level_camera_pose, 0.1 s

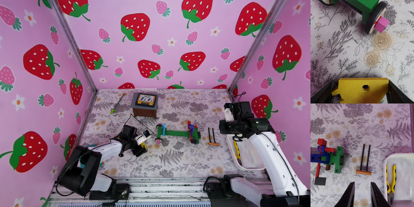R 354 666 385, 0 87 50, 100 0 0, 27. L -86 864 369, 49 83 28, 51 -1 -86, 77. Camera 885, -1 77 64, 100 1 0
R589667346500587550600500500027 L478716342549583528551499414077

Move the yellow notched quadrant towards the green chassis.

R589667346500587550600500500028 L478716342549582529551500414035
